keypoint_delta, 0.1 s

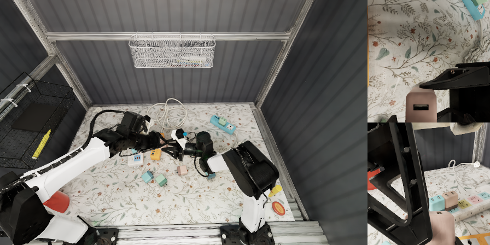R -86 638 382, -98 5 18, 18 9 98, 39. L -109 610 377, 58 74 35, 81 -58 -10, 61. Camera 793, 0 77 63, 100 0 0

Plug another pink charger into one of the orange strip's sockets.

R500500500502501513498499487 L502508505500502502490505499
